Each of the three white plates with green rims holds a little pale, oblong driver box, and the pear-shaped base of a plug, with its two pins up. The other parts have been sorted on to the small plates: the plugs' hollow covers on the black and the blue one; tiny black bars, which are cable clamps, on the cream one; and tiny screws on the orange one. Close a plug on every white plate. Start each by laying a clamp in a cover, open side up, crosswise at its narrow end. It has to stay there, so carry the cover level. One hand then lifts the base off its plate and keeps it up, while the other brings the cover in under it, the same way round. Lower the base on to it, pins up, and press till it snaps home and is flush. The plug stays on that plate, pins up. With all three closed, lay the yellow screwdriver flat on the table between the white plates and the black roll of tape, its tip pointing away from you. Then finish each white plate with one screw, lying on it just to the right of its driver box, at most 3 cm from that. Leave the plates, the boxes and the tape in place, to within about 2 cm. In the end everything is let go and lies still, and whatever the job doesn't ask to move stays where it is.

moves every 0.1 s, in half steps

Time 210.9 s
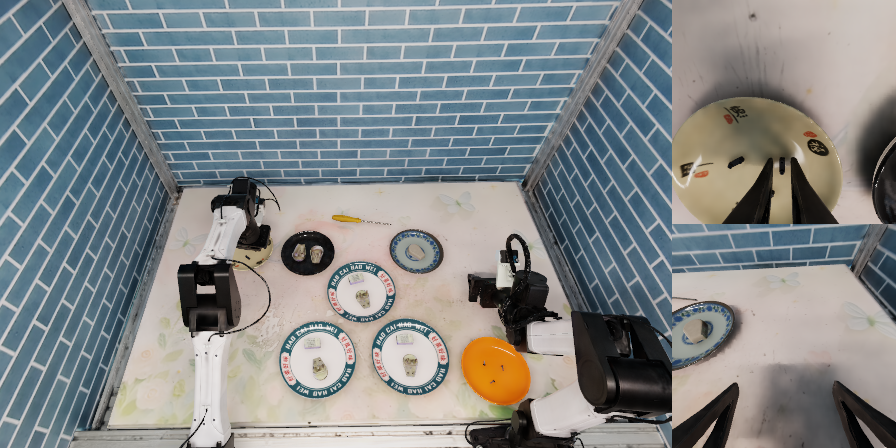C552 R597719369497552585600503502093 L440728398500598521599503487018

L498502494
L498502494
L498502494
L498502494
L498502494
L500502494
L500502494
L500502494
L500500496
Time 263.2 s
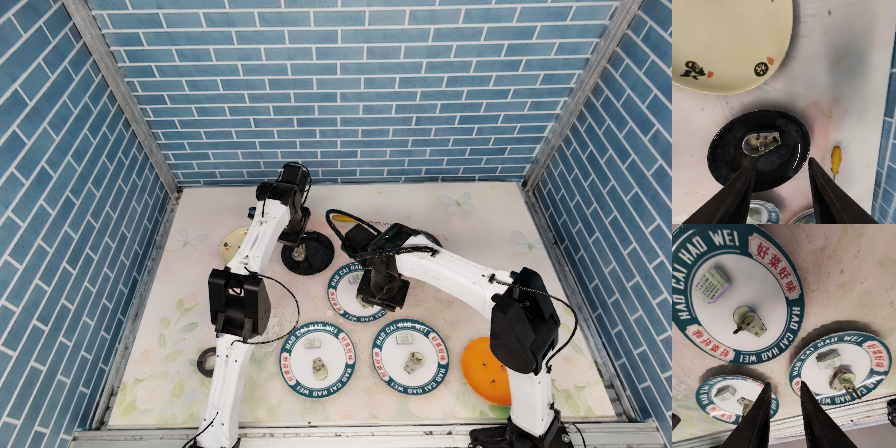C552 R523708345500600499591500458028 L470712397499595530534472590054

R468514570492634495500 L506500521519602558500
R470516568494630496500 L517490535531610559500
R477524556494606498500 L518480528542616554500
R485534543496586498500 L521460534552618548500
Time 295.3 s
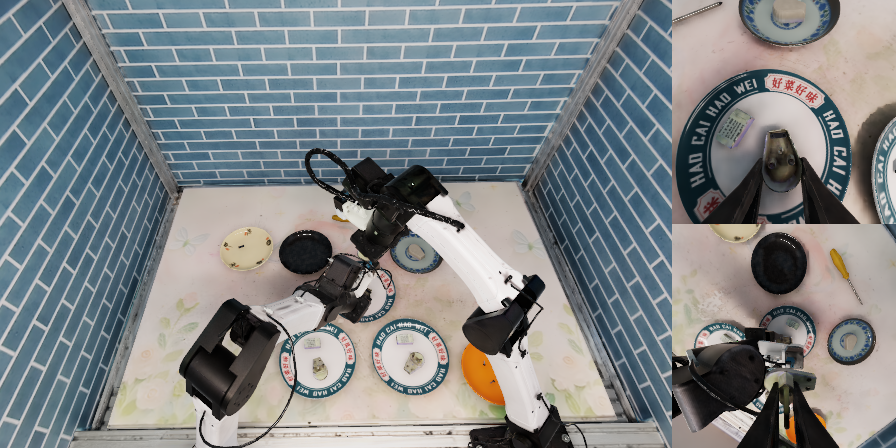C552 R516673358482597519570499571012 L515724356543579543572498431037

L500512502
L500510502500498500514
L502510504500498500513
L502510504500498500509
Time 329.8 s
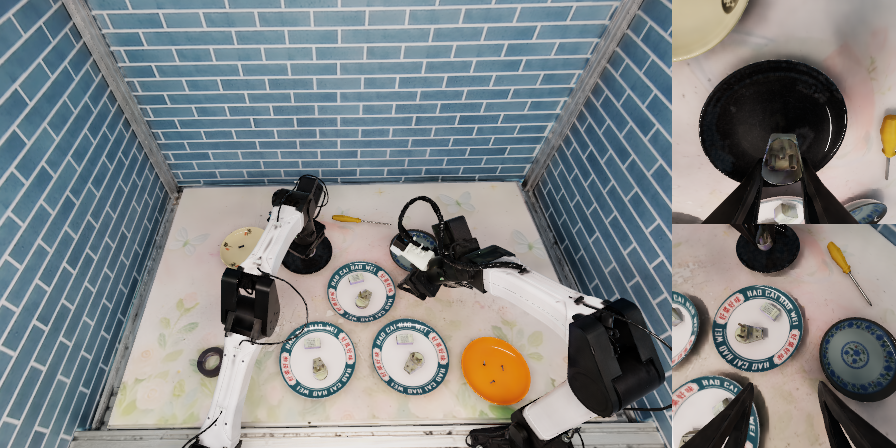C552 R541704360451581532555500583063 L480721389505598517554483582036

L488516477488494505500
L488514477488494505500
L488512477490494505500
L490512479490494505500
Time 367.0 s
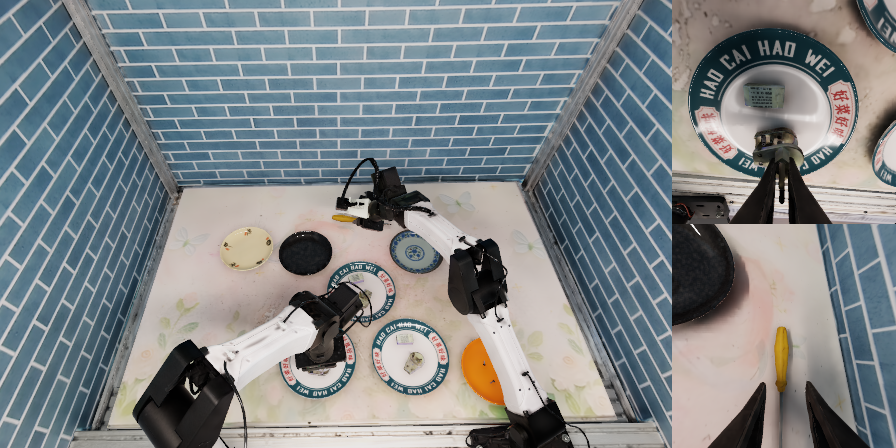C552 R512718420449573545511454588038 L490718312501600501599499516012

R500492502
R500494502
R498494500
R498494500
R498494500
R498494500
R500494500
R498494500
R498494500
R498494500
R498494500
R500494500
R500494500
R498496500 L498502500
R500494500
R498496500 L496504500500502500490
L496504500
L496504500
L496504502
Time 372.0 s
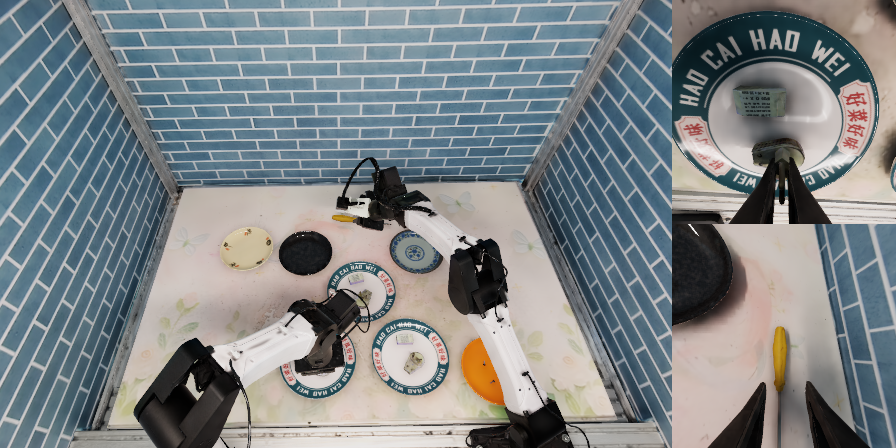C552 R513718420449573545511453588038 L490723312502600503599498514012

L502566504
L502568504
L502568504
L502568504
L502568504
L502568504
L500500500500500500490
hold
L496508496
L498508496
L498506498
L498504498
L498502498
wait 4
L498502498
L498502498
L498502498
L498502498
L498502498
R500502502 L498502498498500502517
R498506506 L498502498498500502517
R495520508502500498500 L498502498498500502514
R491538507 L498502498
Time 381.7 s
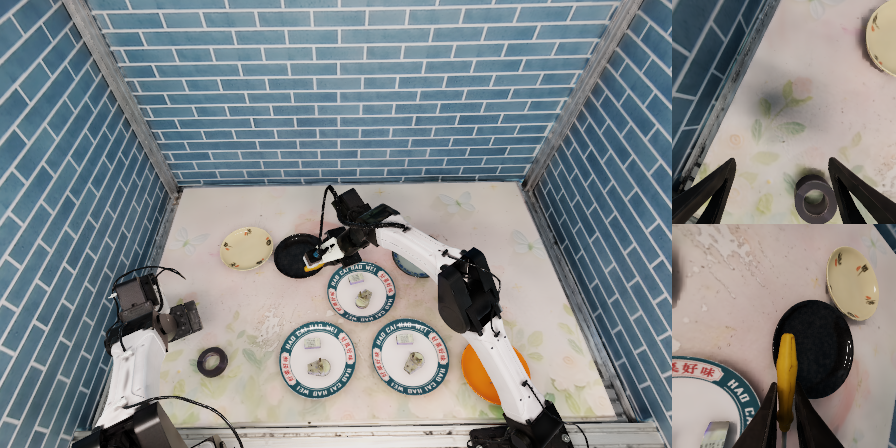C552 R489716376442582501452464580016 L404708331478587543590501543093

R408386376526436528490 L499504514506508500500
R410394372524436528490 L503506514504508498500
R410396372522436530490 L503506512504506498500
R412396371522438530490 L503508512504506496500
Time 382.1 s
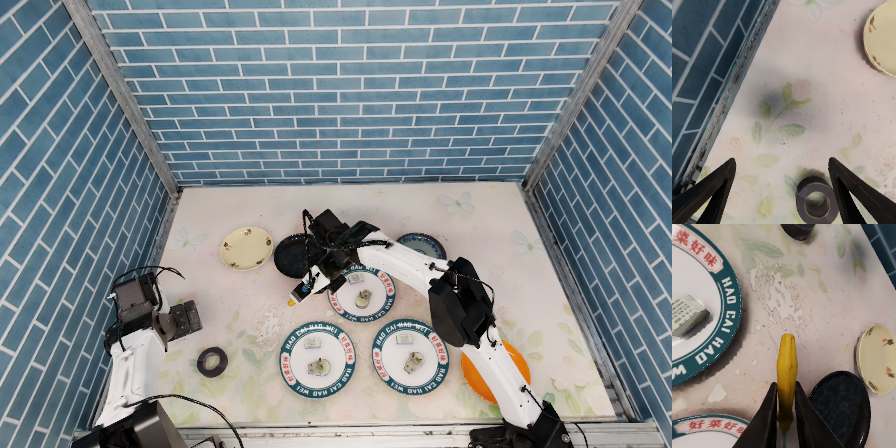C552 R478717354444581484430463561016 L404708332479587544591501542093

R412396373522438532490 L501506510504504498500
R412400375519440534490 L502506506
R415408385517442535490 L502504500
R414418393517446535490 L500506496
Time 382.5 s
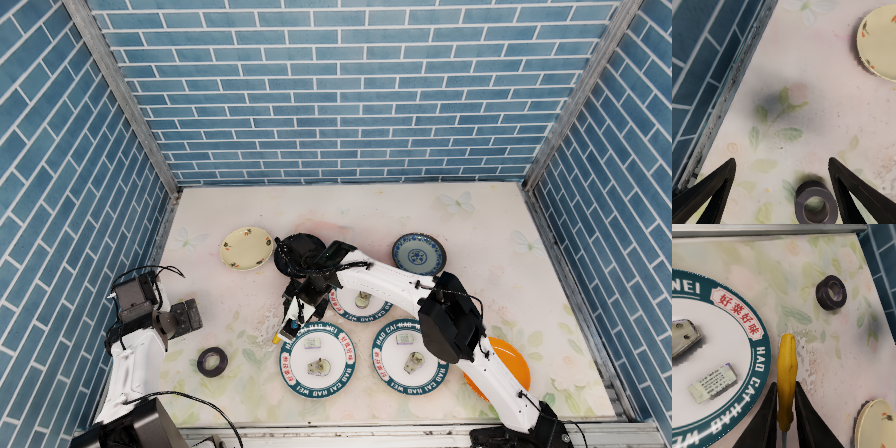C552 R470716335448580470417460540016 L404708333480586546592500540093

R422440401515450533490 L500504496
R428468400512452529490
R432484400508454527490
R432482402506454527490
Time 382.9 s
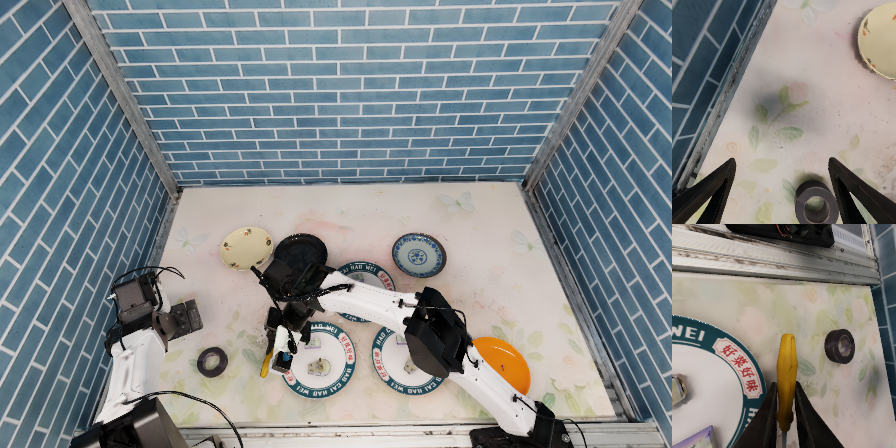C552 R462719316454579459412456515016 L404709333480586546592500540093

R432476418506460529490
R433470432508466531490
R441470457506476531490
R444474477506482529490
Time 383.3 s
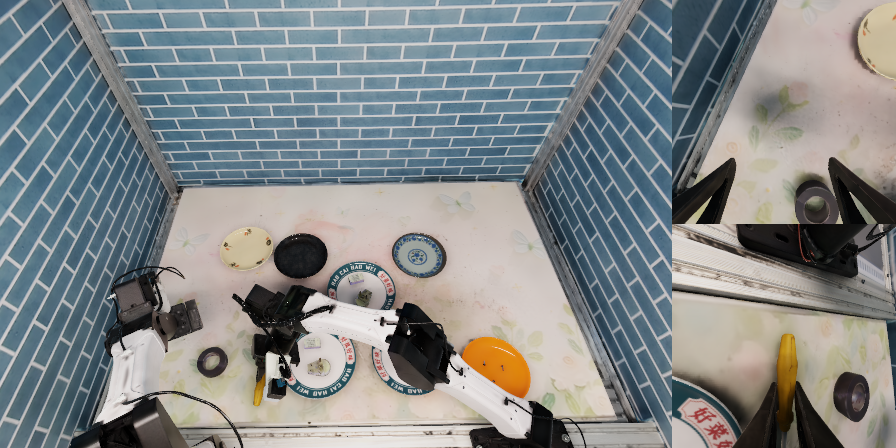C552 R457726305459578452411454500016 L404709333480586546592500540093

R446474494504488528490
R450474500504490526490
R460478501504494522490
R464482501505496518490
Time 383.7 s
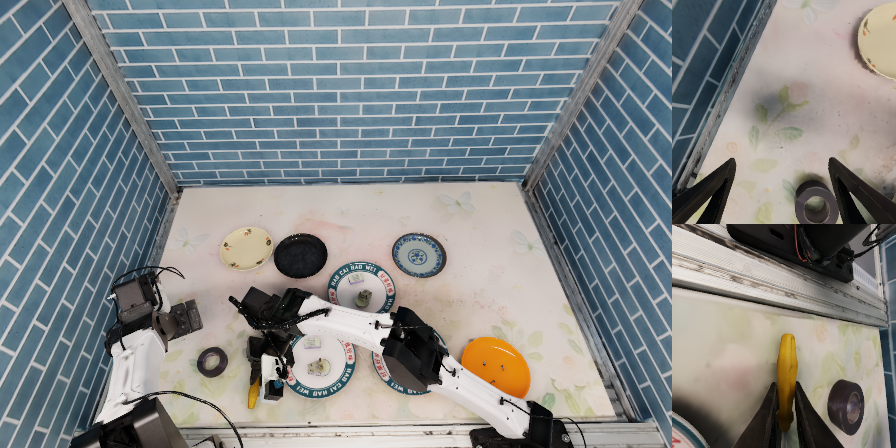C552 R453727305457575450414449498016 L404709333480586546592500540093

R470482504507496517490
R472482504507498515490
R474482504509498513490
R475482506509498513490
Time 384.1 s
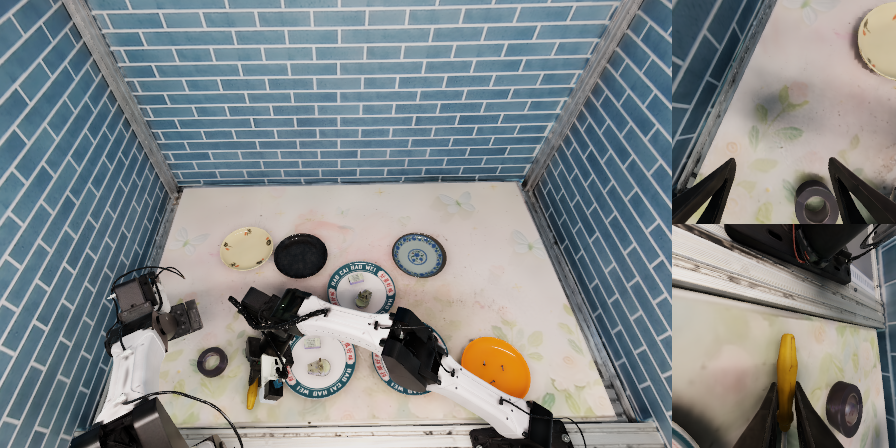C552 R453727304456574449415448498016 L404709333480586546592500540093

R475482506509498513490
R475482506509498513490
R478482504507500511490
R484484505505500508490
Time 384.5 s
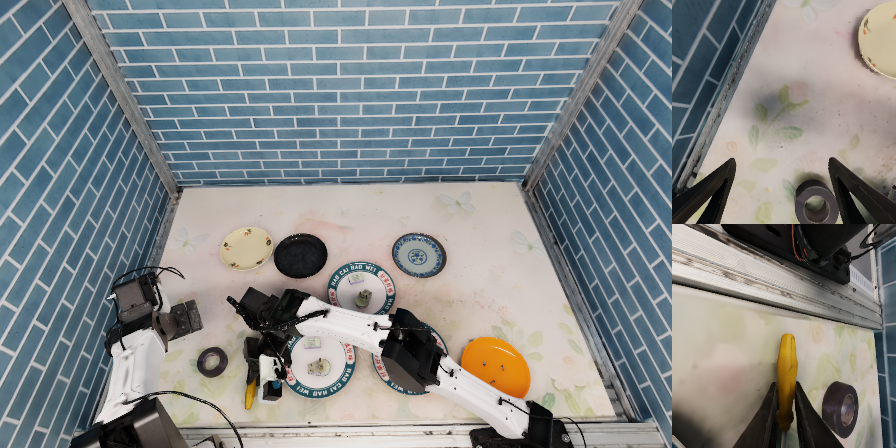C552 R451727304455574450416446496016 L404709333480587546592500540093

R488484503504500506490
R492486503502500506490
R494486502
R496486500
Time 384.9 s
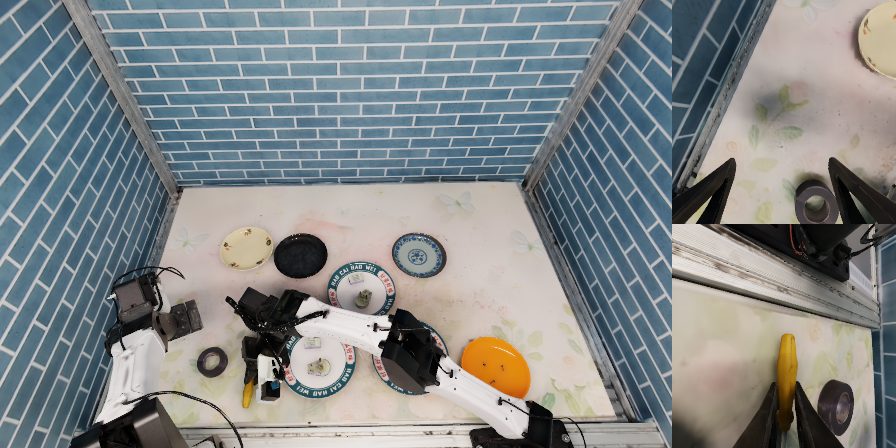C552 R450727305454575452417445495016 L404709333480587546592500540093

R498486498
R500488498
R500488498
R500488498
R500488498
R500490498
R500490498
R500490498
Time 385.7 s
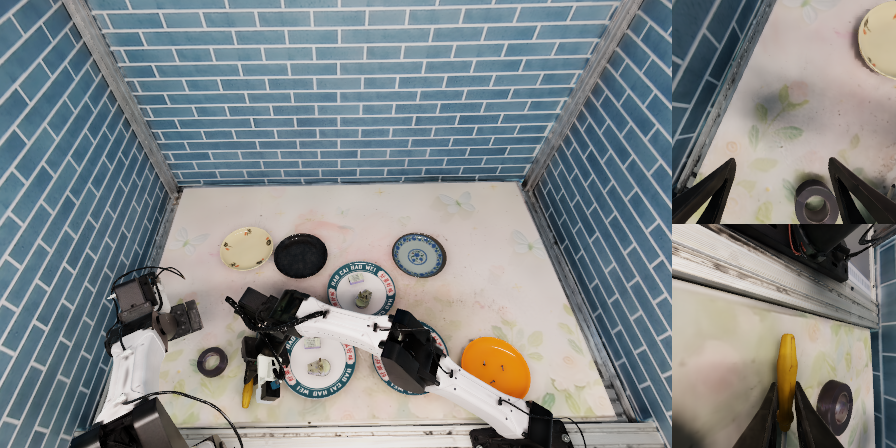C552 R450727305454574451417445495016 L404709333480587546592500540093

R500490500
R500492500
R500492500
R500492500
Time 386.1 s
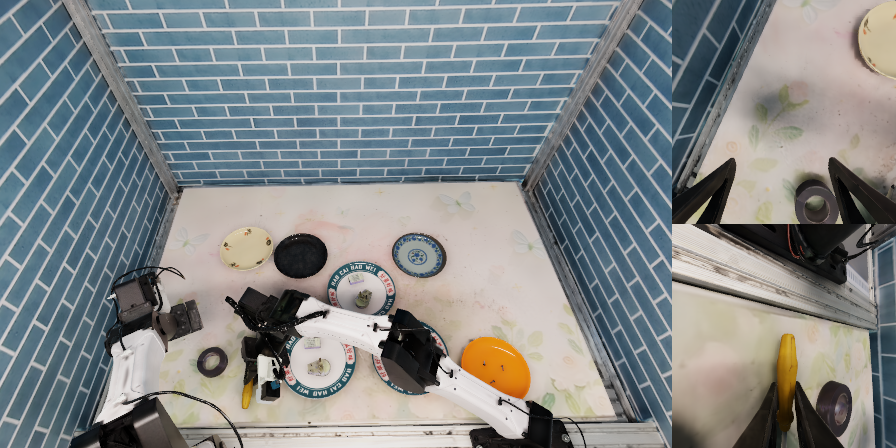C552 R450726305454574451417445495016 L404709333480587546592500540093

R500494502
R500494502
R500492502
R500494500
R498496502
R500498500
R498498500
R498498502502500500516
R498496502502502502516
R498496504502502502513
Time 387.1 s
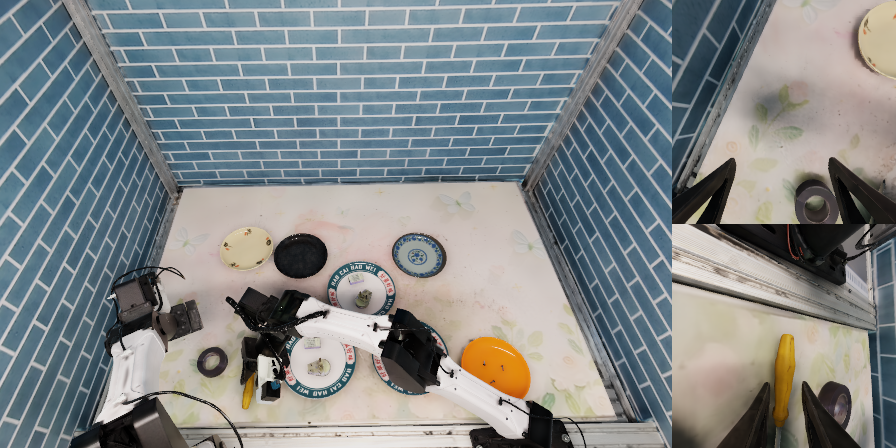C552 R450726304454573450417444495031 L404709333480587546592500540093

hold
R498500506
R498500504
hold
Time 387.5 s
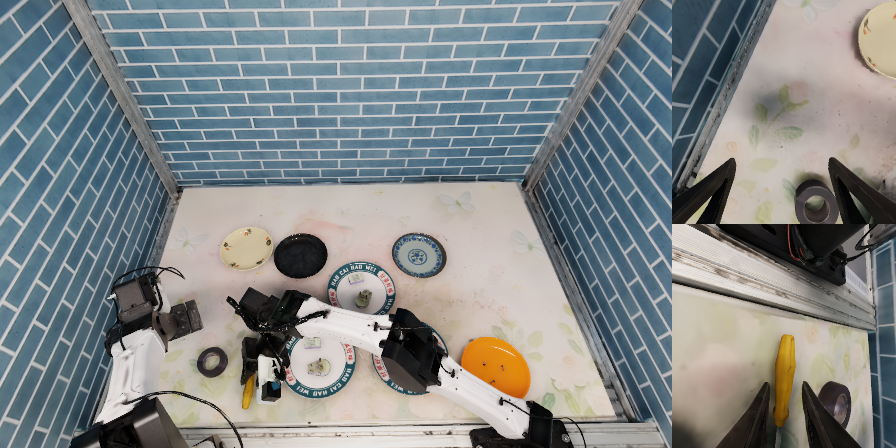C552 R450726304453573450417444495031 L404709333480587546592500540093

hold
R504498502500500496500
R508496503
R510488503
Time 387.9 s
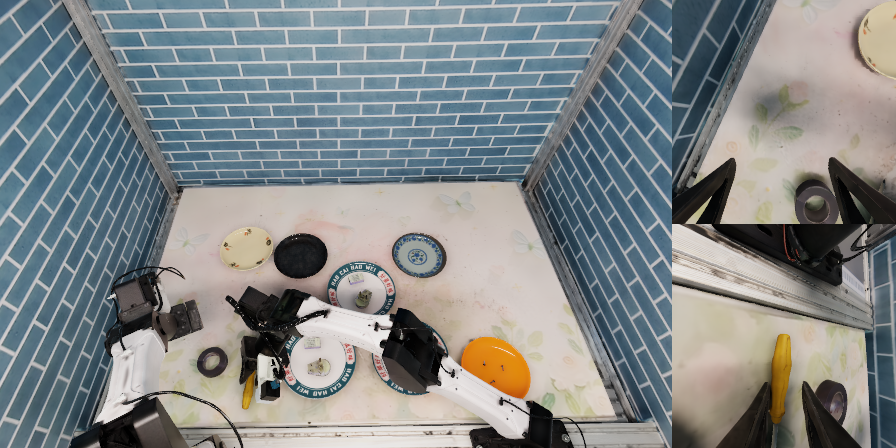C552 R450725304453573451418443495031 L404709333480587546592500540093

R514484503500500494500
R512470503
R509454507
R501432512506504504500
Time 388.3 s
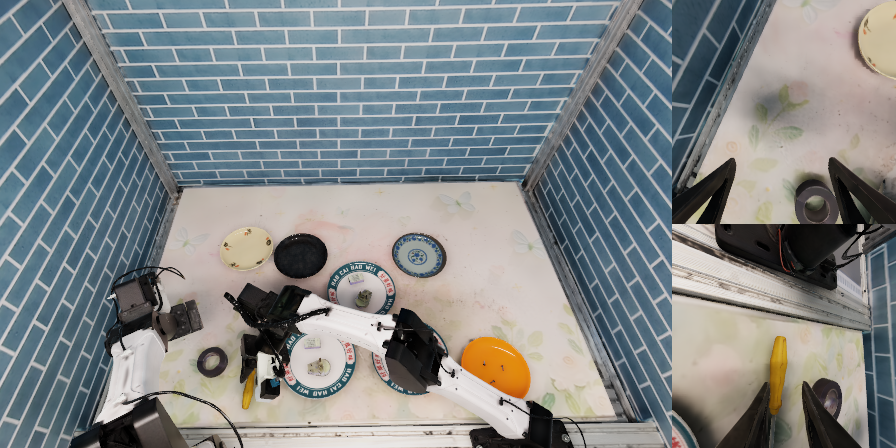C552 R451722304454574450416445496031 L404709333480587546592500540093

R503428514508510505500
R511418515506520502500
R515406517506528502500
R519400518504534500500
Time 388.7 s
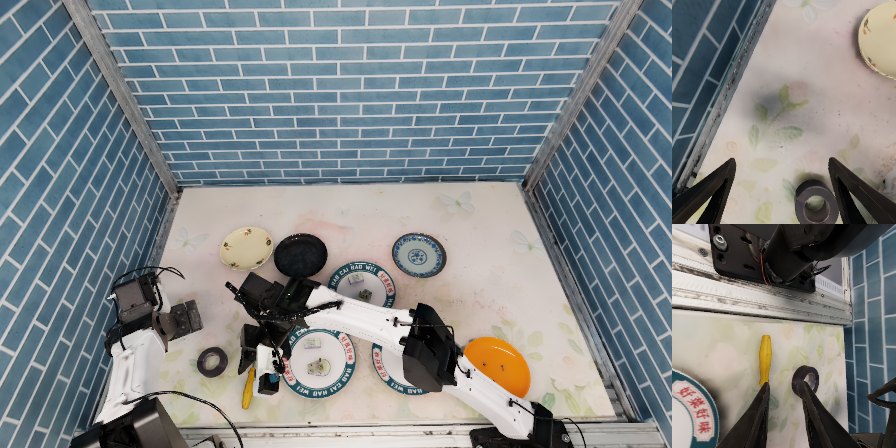C552 R453707305449574456418443501031 L404709333480587546592500540093

R518400520504540500500
R532418521504542494500
R546434522503542490500
R570458526505540484500
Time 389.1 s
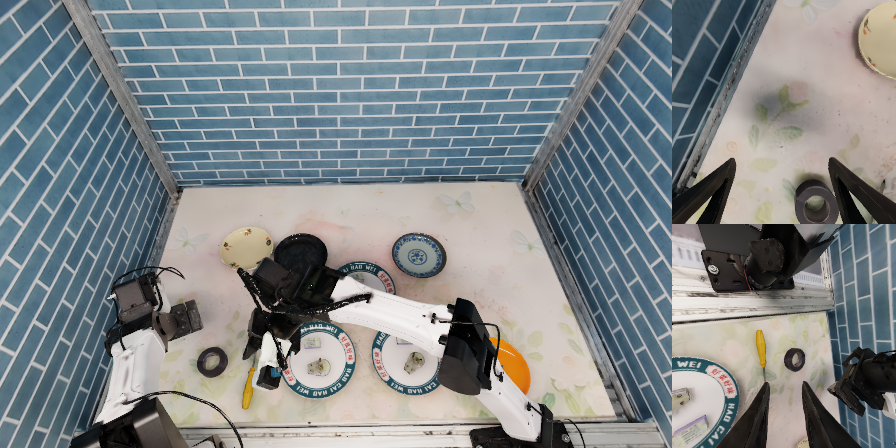C552 R458692306443575466418444514031 L404709332480587546592500540093

R590474529507538483500
R610488535510538479500
R617490541510538477500
R627498540512540477500 L513504507496502500460
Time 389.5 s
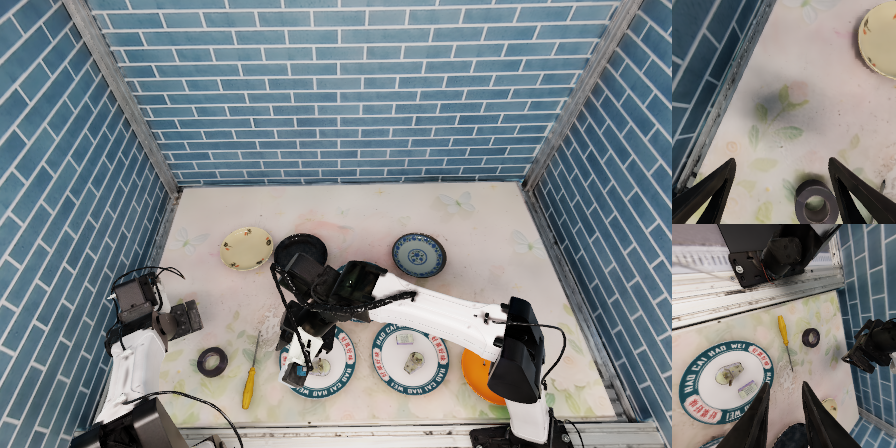C552 R475686308446581478417451527031 L404709332480587546592500540093

R638508533510540473500 L527508514492506497460
R659524521509542467500 L559512537484514495467
R667528515507542464500 L586512559480520494487
R678536510505544462500 L608512579476526494493
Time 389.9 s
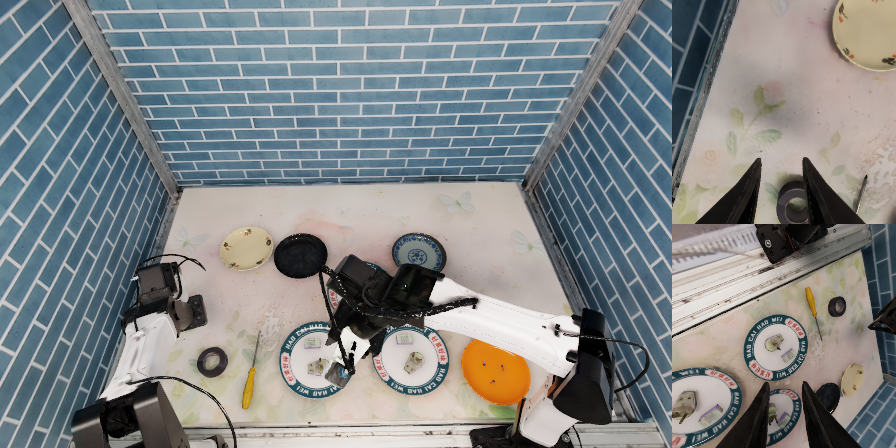C552 R499686310453588492418460541031 L412710338485589542595500532041

R680536506501544460500 L618516584472526494500
R680536504499544460500 L620518582470526494500
R680536502497544460500 L622522578468526493500
R677540500495544461500 L621522570464526497500
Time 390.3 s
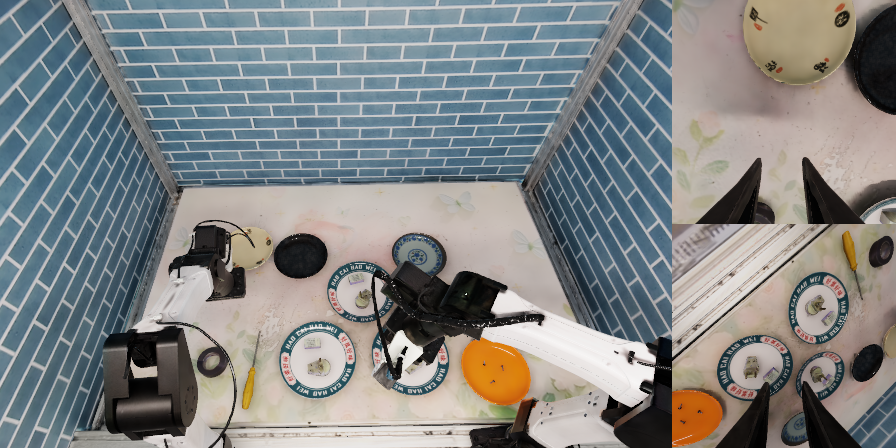C552 R530689310469595503425474561031 L436712357497595532599500510041

R673544498495542463500 L619522566462528499500
R663558495493538465492 L617524562460528501500
R657572493493536467492 L614526553458528503500
R651586488491534467495 L608530553462528503500
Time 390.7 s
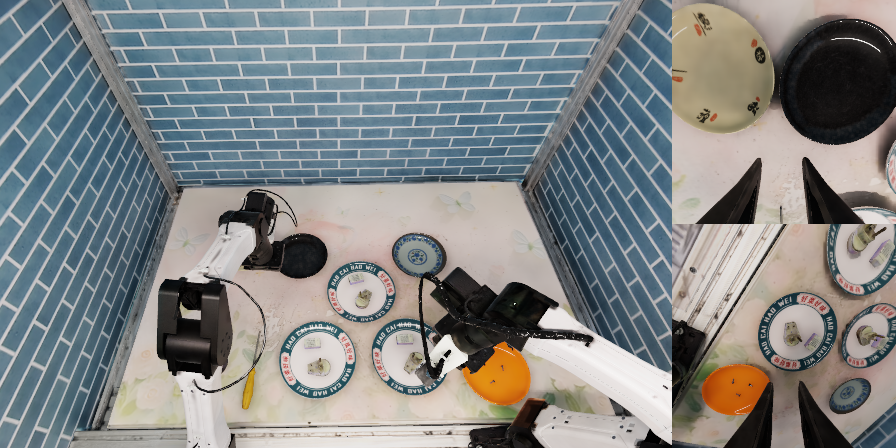C552 R556696310482598507440484578024 L457714375501598520600500493041

R650590486490530469500 L606534553463528505500
R643592487490526471500 L583540547476524504500
R637590489490522473500 L563548539484520503500
R607582491492512477500 L529550510488512503500
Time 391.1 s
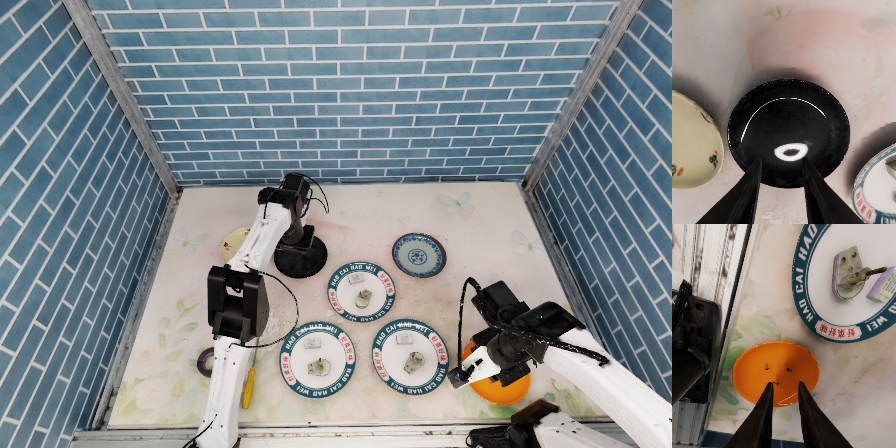C552 R576709307493600504456493590024 L471717388503599517598501481041

R581574494491504481500 L514548501492508501500
R547554494493494487500 L499544490492504501500
R527538490491490491500 L499542490492502501500
R513522493493490493500 L497538488492502501500
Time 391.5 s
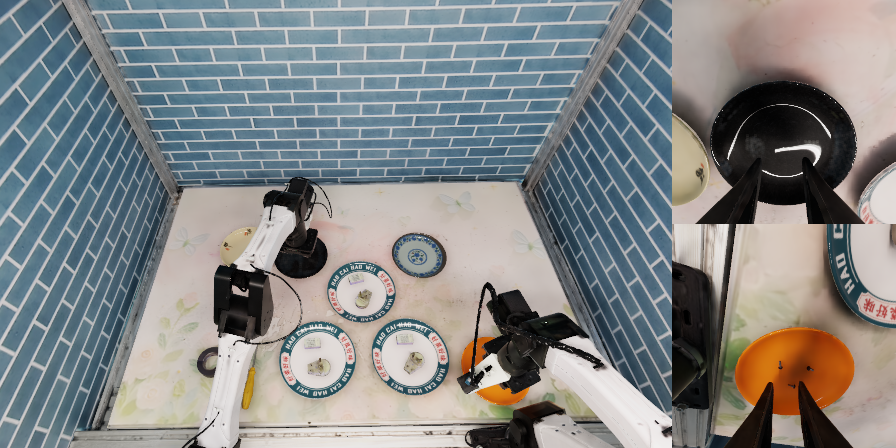C552 R585718306499600502460498592024 L473722389502599515598501479041

R509514493492492495500 L497538486492502501500
R509510493492494495500 L497536484492502501500
R509510491492494495500 L497524488492502501500
R509510491490494495500 L498512494
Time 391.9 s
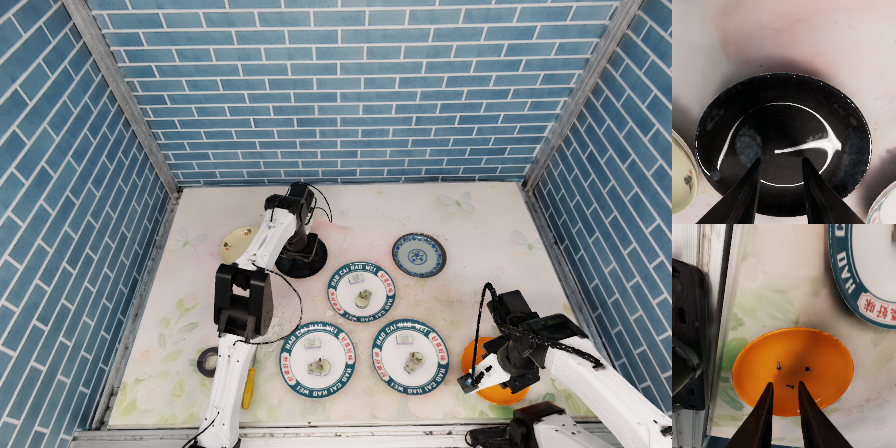C552 R586719306499600503459497591024 L473726388502599512598501479041

R509510489491496493500 L500506496
R507508491492496495500 L500508494
R507506493494498496500 L498510494
R504502494 L499512492
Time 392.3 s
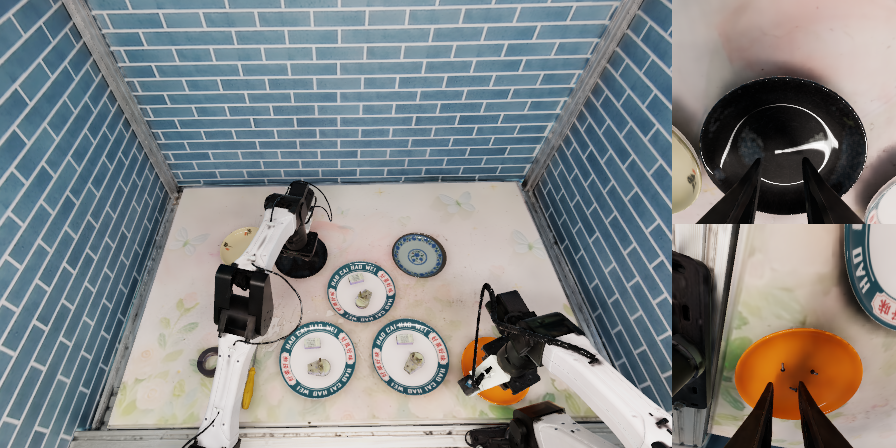C552 R586720305501600499458501591024 L473725388502599513598501479041

R502500496 L499514492
L498512494
L500506496
hold
